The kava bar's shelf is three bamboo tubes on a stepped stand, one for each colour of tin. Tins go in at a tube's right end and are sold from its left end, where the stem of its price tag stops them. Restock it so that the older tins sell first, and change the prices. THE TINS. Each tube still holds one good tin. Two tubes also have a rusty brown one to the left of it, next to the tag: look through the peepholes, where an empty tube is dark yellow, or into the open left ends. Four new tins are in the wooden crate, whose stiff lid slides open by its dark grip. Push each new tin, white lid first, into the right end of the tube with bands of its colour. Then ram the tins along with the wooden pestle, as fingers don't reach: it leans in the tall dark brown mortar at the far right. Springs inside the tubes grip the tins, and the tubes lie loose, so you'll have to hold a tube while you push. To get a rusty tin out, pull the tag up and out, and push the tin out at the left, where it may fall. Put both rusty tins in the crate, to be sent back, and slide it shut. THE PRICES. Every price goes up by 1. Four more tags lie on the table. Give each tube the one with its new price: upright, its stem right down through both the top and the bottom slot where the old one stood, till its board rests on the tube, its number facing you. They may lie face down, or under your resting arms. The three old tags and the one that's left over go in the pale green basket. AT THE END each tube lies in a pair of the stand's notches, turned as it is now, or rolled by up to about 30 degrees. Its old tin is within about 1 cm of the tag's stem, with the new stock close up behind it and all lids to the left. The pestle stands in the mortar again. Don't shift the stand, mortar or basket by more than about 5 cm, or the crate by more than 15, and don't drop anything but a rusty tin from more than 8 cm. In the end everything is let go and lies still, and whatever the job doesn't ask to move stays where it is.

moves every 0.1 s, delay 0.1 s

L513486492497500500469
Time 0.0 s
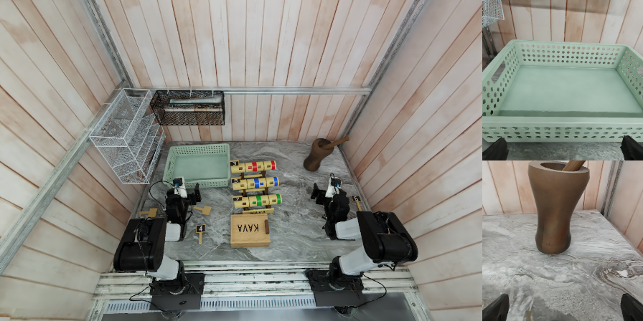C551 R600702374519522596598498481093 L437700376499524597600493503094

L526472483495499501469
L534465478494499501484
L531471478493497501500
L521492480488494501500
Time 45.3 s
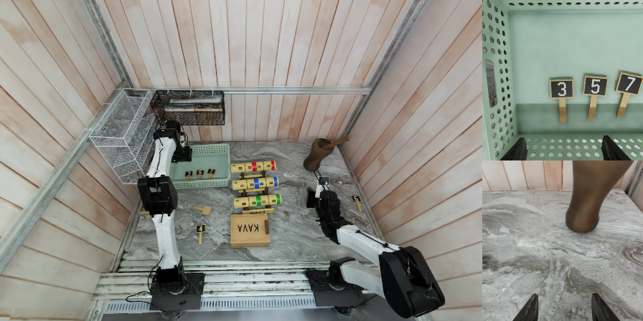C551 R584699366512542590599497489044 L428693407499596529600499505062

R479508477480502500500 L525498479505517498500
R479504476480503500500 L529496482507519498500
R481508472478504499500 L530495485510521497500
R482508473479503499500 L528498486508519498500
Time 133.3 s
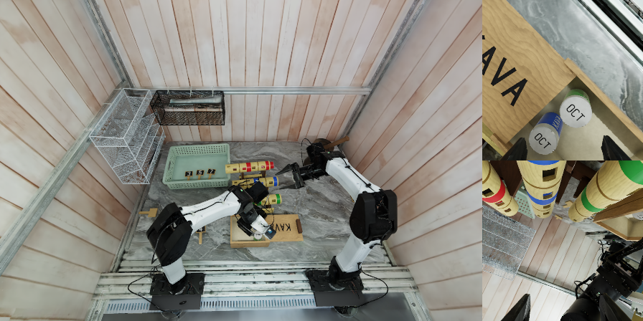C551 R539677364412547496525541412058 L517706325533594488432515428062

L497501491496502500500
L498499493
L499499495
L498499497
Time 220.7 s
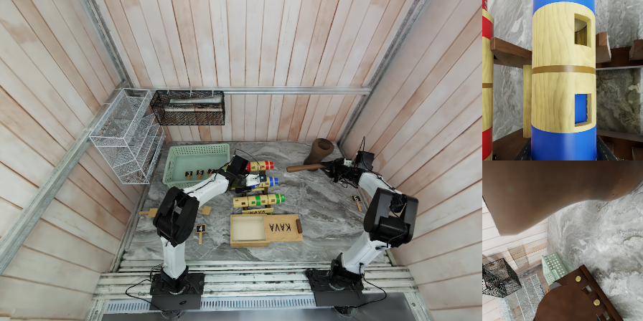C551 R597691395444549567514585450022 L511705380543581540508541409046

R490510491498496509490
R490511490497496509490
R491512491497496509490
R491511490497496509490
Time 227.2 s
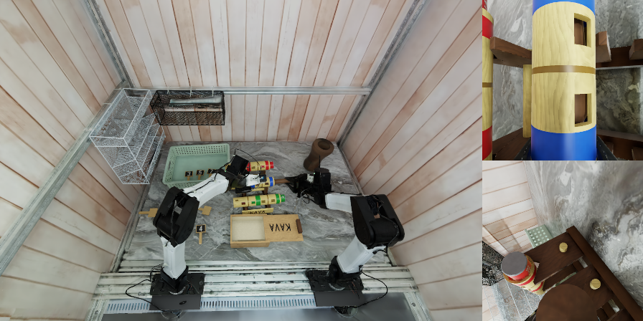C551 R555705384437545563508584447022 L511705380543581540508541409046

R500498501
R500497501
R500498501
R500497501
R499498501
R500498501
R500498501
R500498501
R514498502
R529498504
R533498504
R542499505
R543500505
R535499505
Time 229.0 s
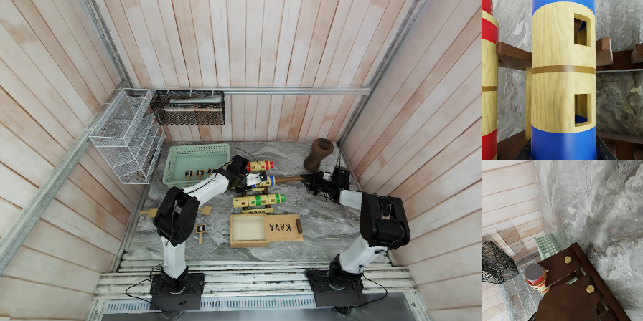C551 R576702386437542565508587451022 L511704381544580540509541409046

R526510501495499502490 L502503496493500500490
R523511500494499502490 L501504496493500500490
R522512500494499502490 L502504496493500500490
R520511500494499502490 L502504496494500499490
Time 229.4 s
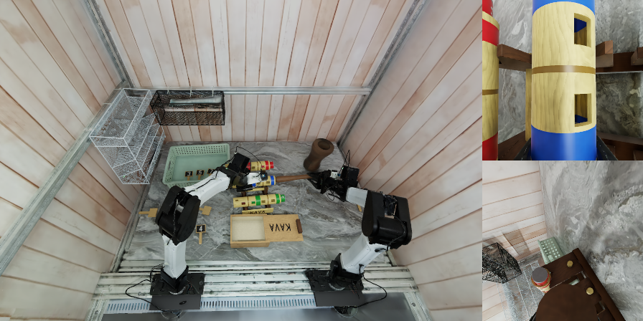C551 R583701387437541566508588453022 L512704381543582538509538408046

R517511500494500502490 L501503496494500499490
R514512499493500502490 L501503496495500499490
R511512499493500502490 L502503496493501499490
R509512500493501502490 L503502497491501499490
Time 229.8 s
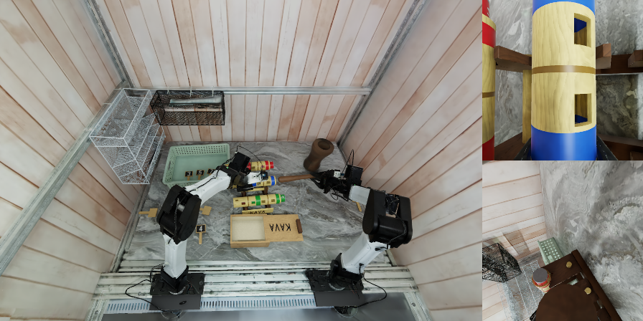C551 R586701387436541565509588453022 L513705381543583536509536407046

R509511500494501502490 L504501498490500499490
R508511499494501502490 L503501498490500499490
R508511499494501502490 L503501497490500499490
R508511500494502502490 L502502497490500499490
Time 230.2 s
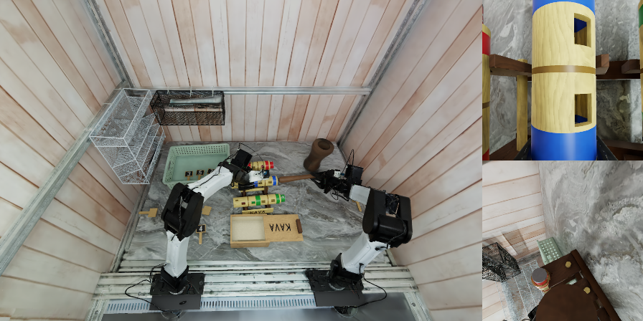C551 R586701387436542564510588453022 L514704381544585529509528404046

R507510499494502502490 L501502497492500499490
R504507499496501502490 L499502496494500499490
R502503499 L498502496496500500490
L498502497497500500490
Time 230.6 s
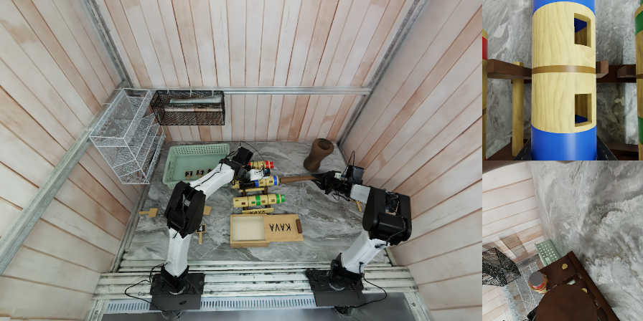C551 R588704387436544563507585448022 L515705381544586524509522403046

L498501498
L498500498
L498500499
hold
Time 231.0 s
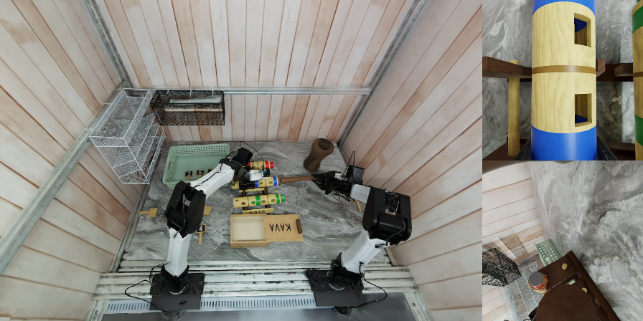C551 R588704387436544563507585448022 L515705380544587523509521403046

hold
hold
hold
L501499500500500500518
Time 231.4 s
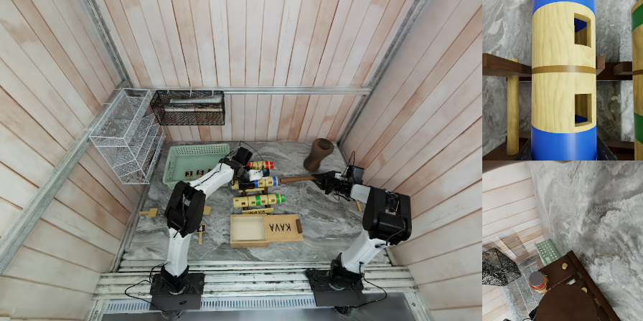C551 R588704387436544563507585448022 L515705380544587522509520403046

L501499500500500500518
L501500500500500500513
L499504498
L498505497
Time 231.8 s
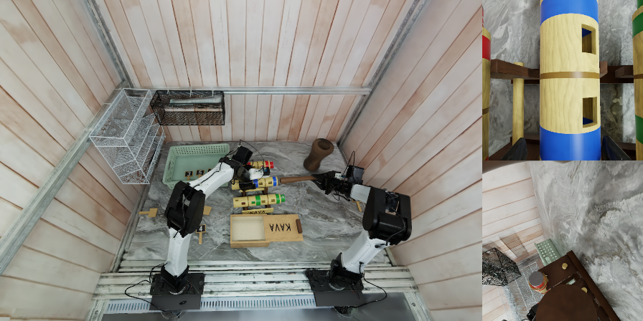C551 R588704387436544563507585448022 L515704381545586523509521403062

L498505497
R509500489 L492494494501499500500
R518500477 L487484491502499499500
R518500474 L486479491503499498500
R517500465499498500490 L485463491507498497500
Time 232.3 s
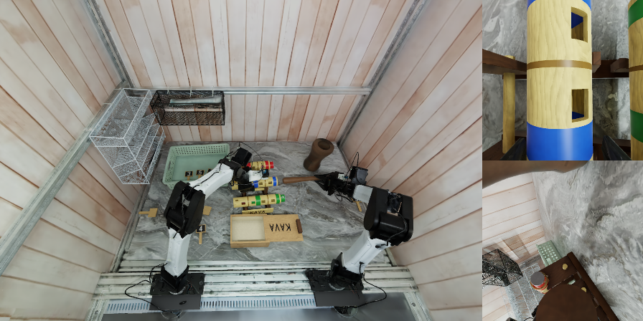C551 R595704384438543565505585448022 L513705379544587522510519402062

R513499459499496500490 L484455488509498496500
R508499462499495501490 L486462487508498497500
R501501470499495501490 L491473478508499499500
R491502479499495502490 L495485469508500501500
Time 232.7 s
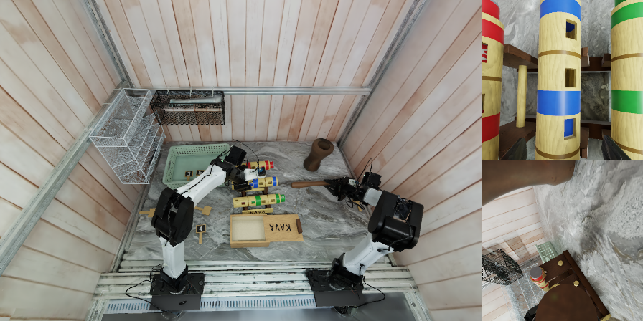C551 R602704377438543566505586448022 L509694375547584528512525404062

R487500485499495502490 L498493459509500503500
R488499488499496502490 L502497459511500503500
R489500488499497501490 L503498464514500503500
R490500489 L501506478514498502500
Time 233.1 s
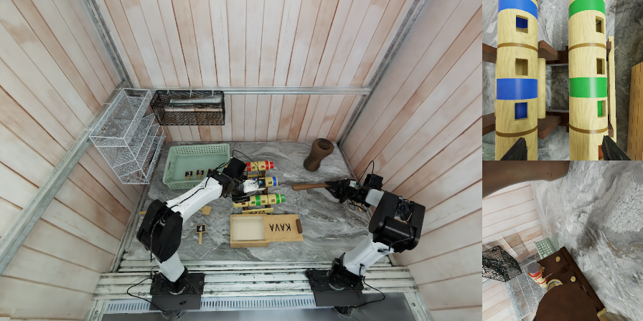C551 R601704376437543564506586449022 L508696361544585529509528404062

R491499491 L501513488513498502500
R494499495 L502512500511497501500
R496500498 L504509505510497500500
R497501499 L506502509509498499500
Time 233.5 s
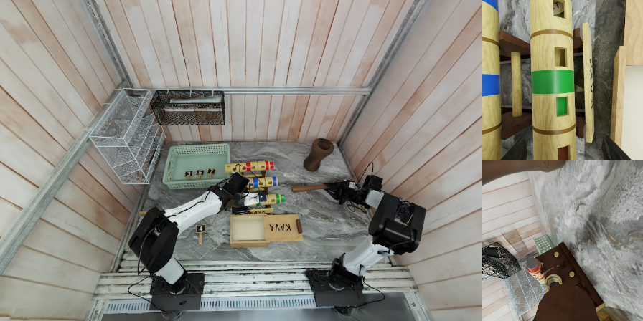C551 R600703374435543563507586449022 L507703354541585534507534406062

R498501499 L507502509508498499500
L507505509506499499500
L506509507505499500500
L505511506503499501500
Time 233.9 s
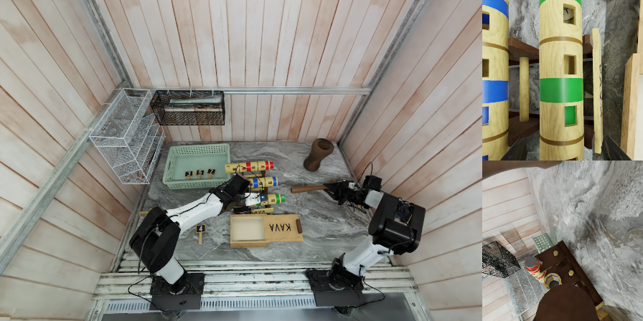C551 R599704373435543563507585448022 L509704356542582538508539408062

L505510506503499501500
L506509507503499500500
L507508507503499500500
L507508507503499500500
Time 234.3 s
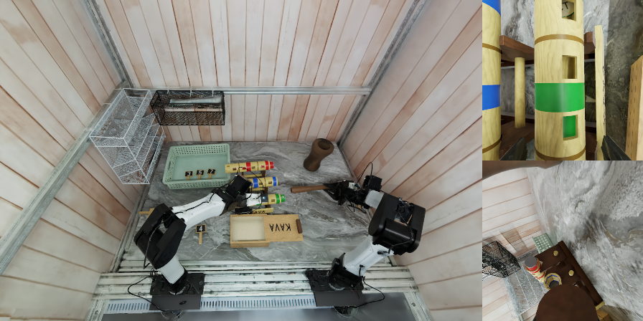C551 R599704373435543563507585448022 L510707357542582538508539408062

L507508506503499500500
L507506506504500500500
L507505507504500500500
L506505507504500500500
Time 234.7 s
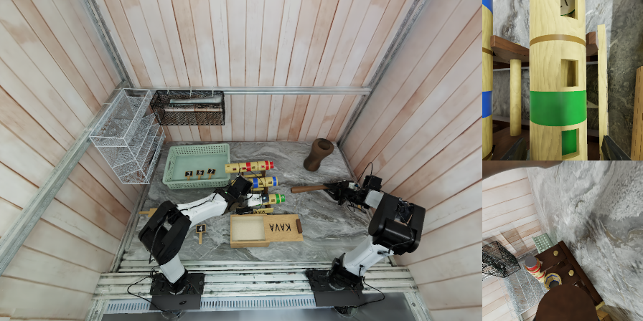C551 R599704373435543563507585448022 L512710358542582538509538408062

L506506507503499501500
L505503505503500501500
L505500505504500500500
L505496505504500500500
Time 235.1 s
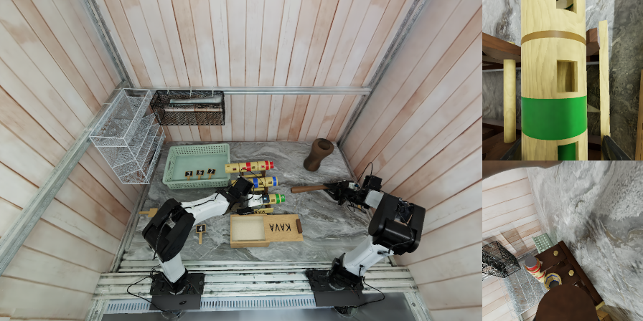C551 R599704373435543563507585448022 L512713359541583538508538408062

L505496505504500500500
L504496504504500500500
L504496504504500500500
L504497504504500500500
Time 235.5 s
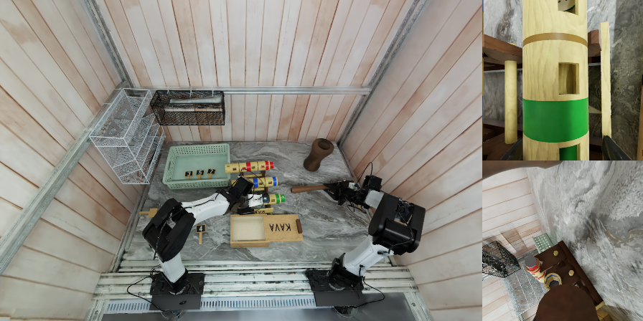C551 R599704373435543563507585448022 L512713359542582538508539408062

L502497503
L501499502
hold
hold
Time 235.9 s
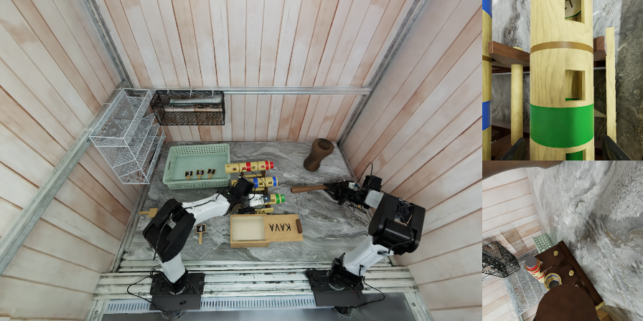C551 R599704373435543563507585448022 L513712360542581541509541409062

hold
hold
hold
L499502500499500500472
L498503501499500499472
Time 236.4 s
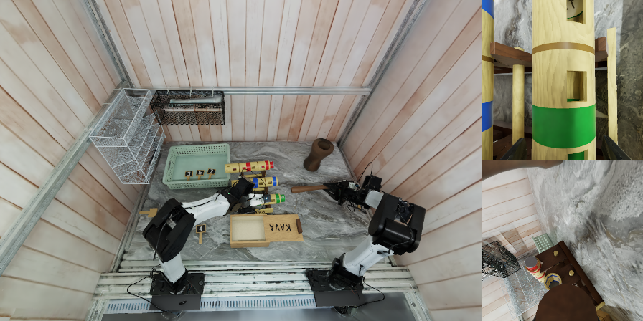C551 R599704373435543563507585448022 L513712360542581541509542410056

L498502501499500499485
L499503501498500499490
L500502500498501499490
L500503500499501499490
L500502500
L500502500
L500502500
L500502500
L500502500
L500502500
L500502500
L500502500
L500502500
R497510493 L500502500
R494520487 L500502500
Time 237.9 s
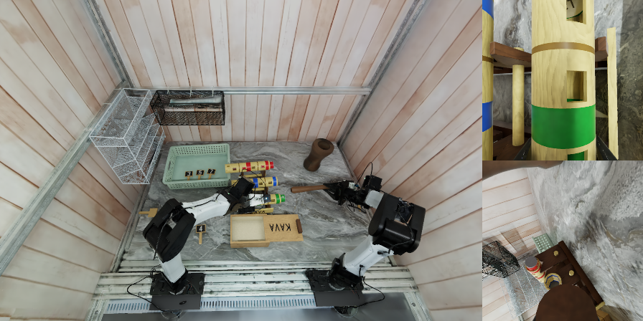C551 R599704373435543563507585448022 L513712360542581541509542410046

R489525483 L500502500
R488523485 L500502500
R489512493 L500502500
R490503500503501498490 L500502500
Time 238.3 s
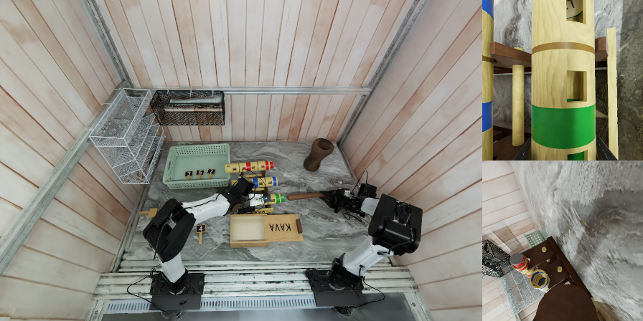C551 R594712366434543561505584446022 L513712360542581541509542410046

R491497504503501498490 L500502500
R490498504502502498490 L500502500
R487501502 L500502500
R484503500 L500502500
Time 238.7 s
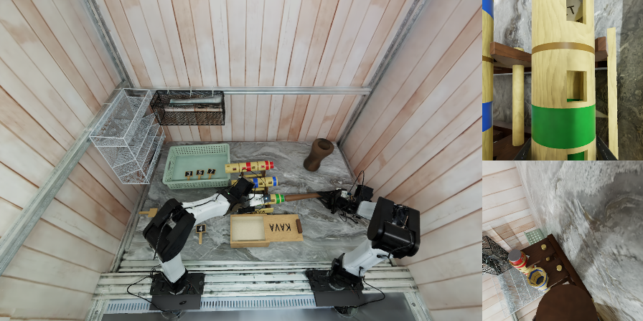C551 R590711366435542563506586449022 L513712360542581541509542410046

R483503500 L500502500
R483503500 L500502500
R483503500 L500502500
R481504500 L500502500
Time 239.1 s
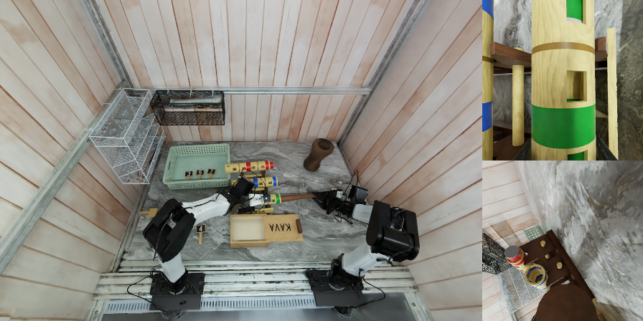C551 R585711366435542563506586449022 L513712360542581541509542409046

R479504500 L500502500
R478503499 L500502500
R481502500 L500502500
R485501500 L500502500
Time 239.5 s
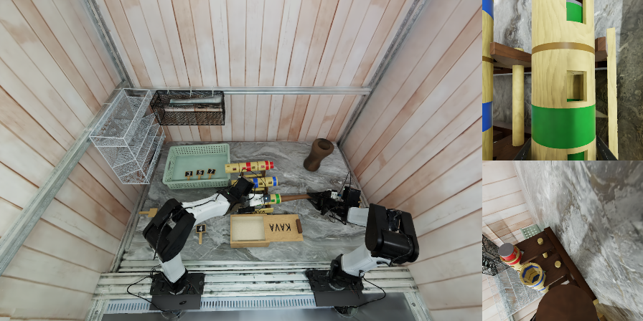C551 R579711365435543563506585448022 L513712360542581541508542409046

R486501500 L500502500
R486501500 L500502500
R486501500 L500502500
R486501500 L500502500
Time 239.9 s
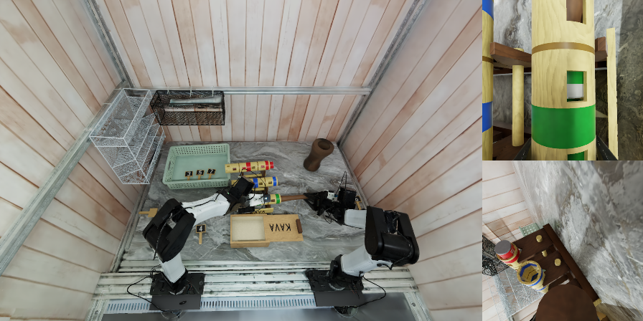C551 R575711365436543563506585447022 L513712360542581541508541409046

R486501501 L500502500
R487501501 L500502500
R487501500 L500502500
R487501500 L500503500
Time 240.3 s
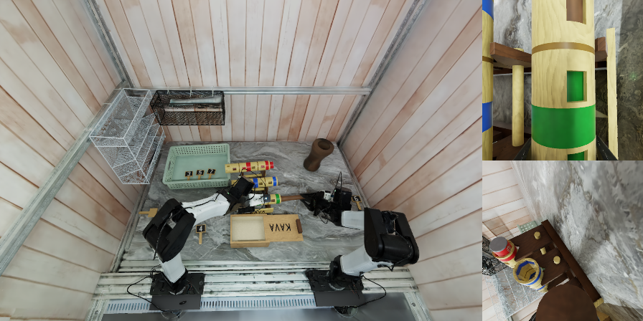C551 R570712364435544563506585447022 L513712360542581541508541409046

R487500500 L500502500
R486501500 L500502500
R486501500 L500502500
R486501500 L500502500
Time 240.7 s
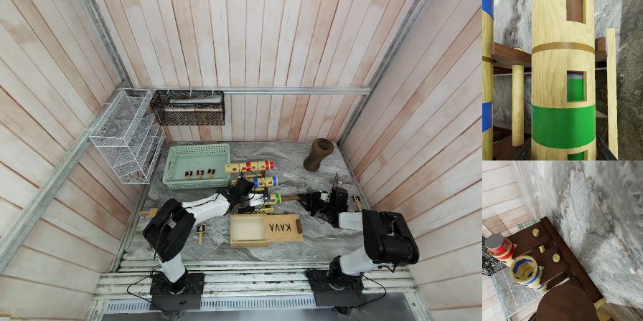C551 R567712364436544563506584447022 L513712360542581541508541409046

R490500501 L500502500
R491500501 L500502500
R491500501 L500502500
R491500501 L500502500
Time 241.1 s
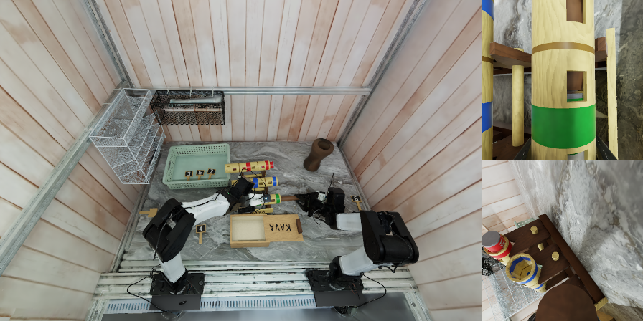C551 R564712364436544563506584446022 L513712360542581541508541409046

R490499501 L500502500
R489499501 L500502500
R490499501 L500503500
R493499501 L500502500
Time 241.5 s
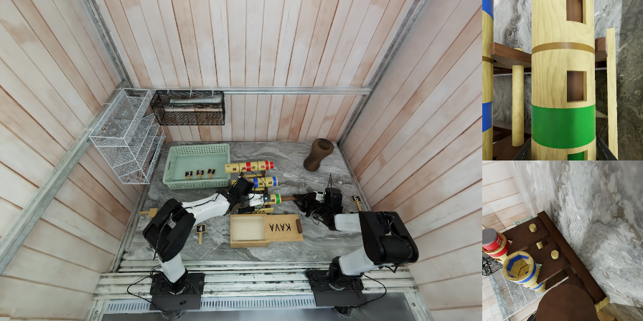C551 R562712364436544563506584446022 L513712360542581541508541409046

R495500501 L500502500
R497500501 L500502500
R497499501 L500502500
R497499502 L500502500
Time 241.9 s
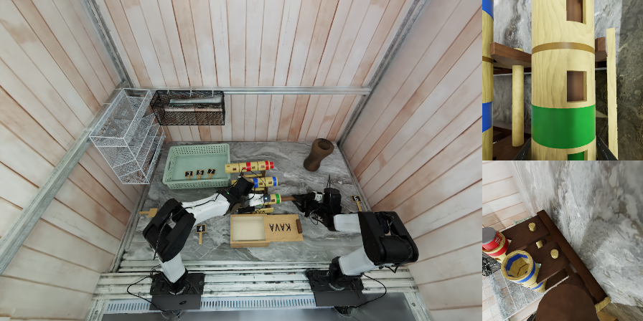C551 R561712363436544563506584446022 L513712360542581541508541409046

R497499502 L500502500
R497500501 L500502500
R499500501 L500502500
L500502500
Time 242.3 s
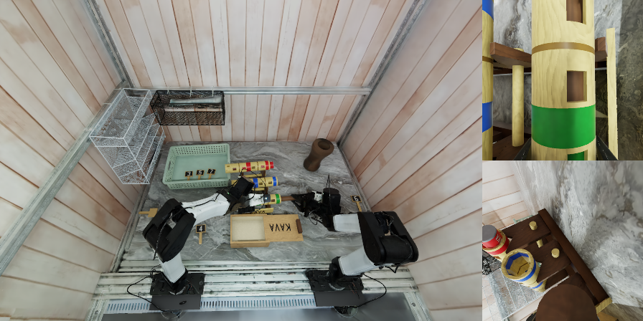C551 R560712364436544563506585447022 L513712360542581541508541409046

L500502500
L500502500
L500502500
L500502500
R515501503 L500502500
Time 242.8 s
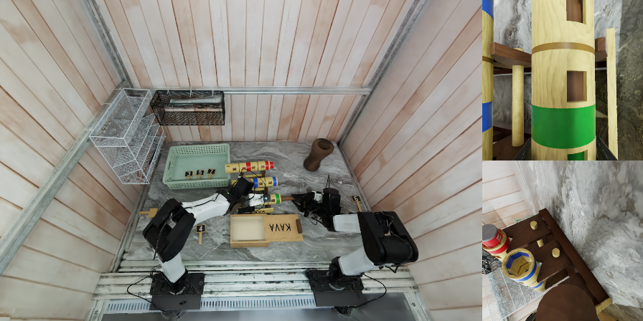C551 R560712364436544563507585448022 L513712360542581541508541409046

R530501504 L500502500
R529501503 L500502500
R534501504 L500502500
R535499505 L500502500
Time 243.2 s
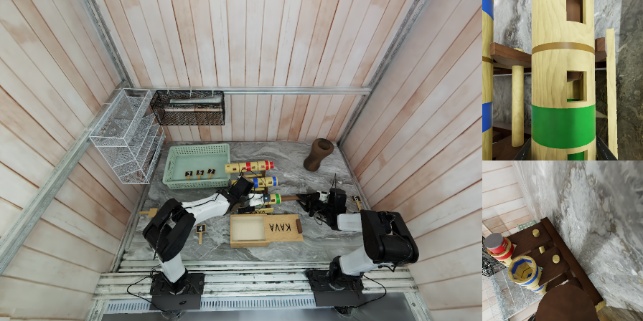C551 R567712364437543564506586449022 L513712360542581541508541409046

R529500504 L500502500
R530500503 L500502500
R527500502 L500502500
R529500502 L500502500
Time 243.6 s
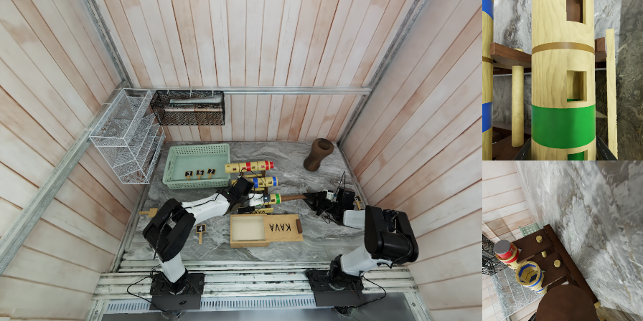C551 R576712366436543564507586450022 L513712360543581540508541409046

R522500501 L500502500
R517500499497499502490 L500502500
R517500500497500502490 L500502500
R519500500497501502490 L500502500
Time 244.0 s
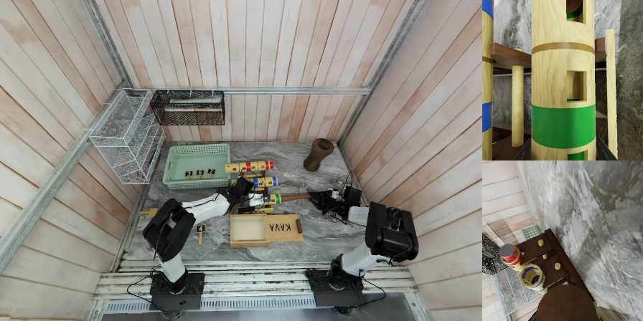C551 R582712366436543563508586450022 L513712360543581540508541409046

R518500500497501502490 L500502500
R515500500497501502490 L500502500
R514499500497500503490 L500502500
R514498500497500503490 L500502500
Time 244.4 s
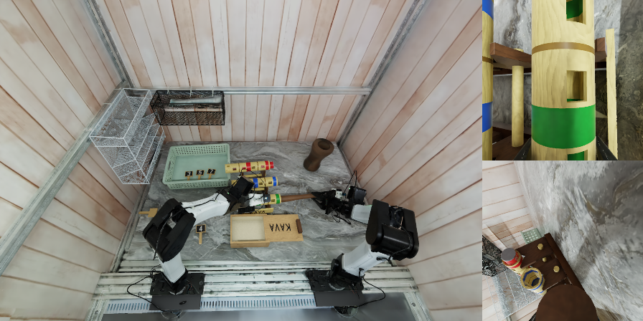C551 R586712367436543564509586450022 L513712360543581540508541409046

R514498500497500503490 L500502500
R511498499497501503490 L500502500
R507498498497501504490 L500502500
R505498498497501504490 L500502500
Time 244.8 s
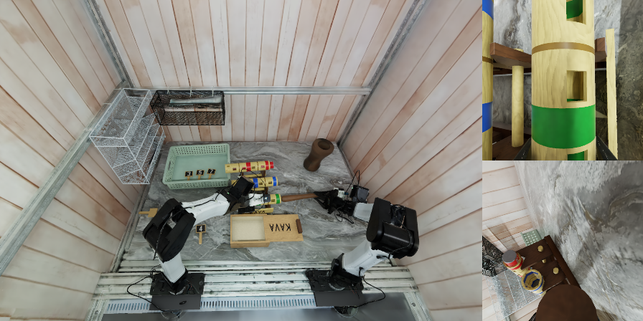C551 R588712367436544564510586450022 L513712360543581540508541409046

R505498499497501504490 L500502500
R506498499497501504490 L500502500
R506498499497501504490 L500502500
R505498499497501503490 L500502500
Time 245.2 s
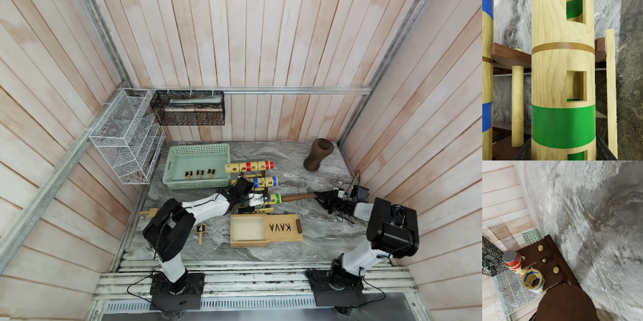C551 R589712367436543563508586450022 L513712360543581540508541409046

R502498499 L500502500
L500502500
L500502500
L500502500
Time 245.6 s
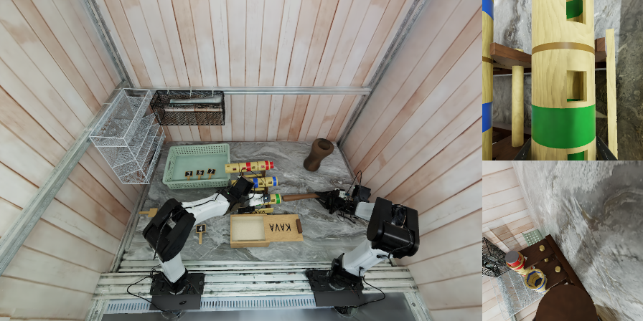C551 R589712366435543562506585447022 L513712360543581540508541409046

L500502500
R501499501 L500502500
L499502500
L500502500500500500514
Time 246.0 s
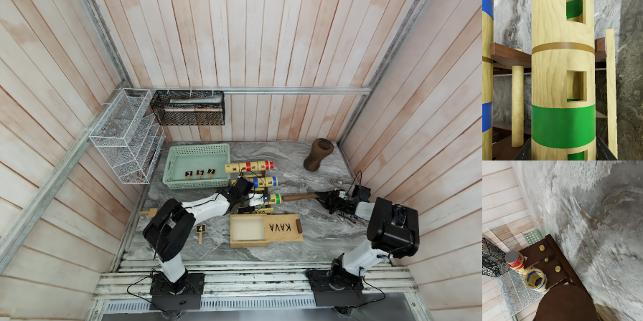C551 R590712366435543562506585447022 L513712360543581540508541409046

L500502500500500500514
L499502500500499501510
L497498499
L497496499
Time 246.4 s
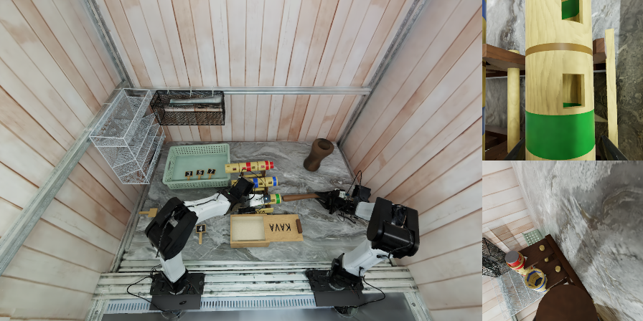C551 R590712366435543562506585447022 L514714360543581540508540409058

L497496499
L491485493502499499500
L485474487504498497500
L480465483506498495500
L480460484507498494500
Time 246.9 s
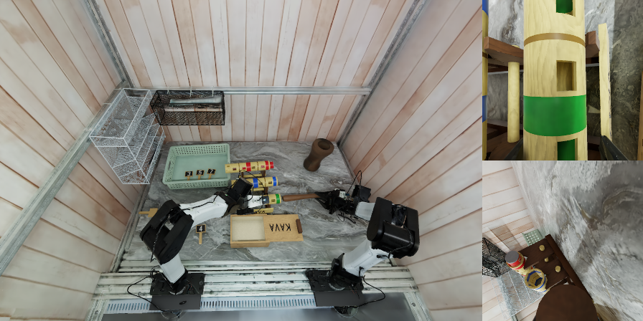C551 R590712366435543563506585447022 L511709357545579542509543410058

L471472489502499496500
L461485493496500499500
L467496495494500501500
L468502492491503502500
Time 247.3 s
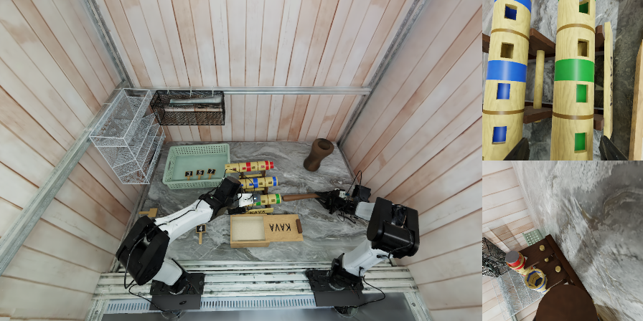C551 R590712367435543563506585448022 L500700357546576547515545412058

L468504488489505502500
L463505489488505501500
L462504490488505501500
L478502488491506500500
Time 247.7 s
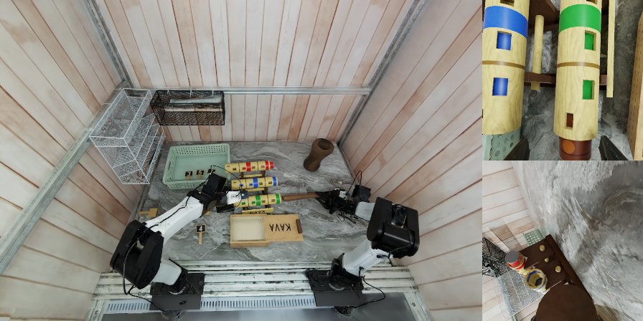C551 R590712367435543563506585448022 L489702357544580540514538409058

L489507490493507500500
L496510494494506499500
L498509496495505498500
L503514498495504499500
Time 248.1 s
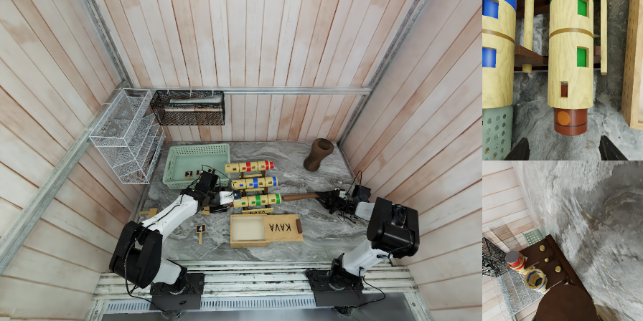C551 R590712367435543563506585448022 L484704356545583534511533406058

L508514498496504499500
L510513498497503499500
L510511500498502498500
L511509500499502498500
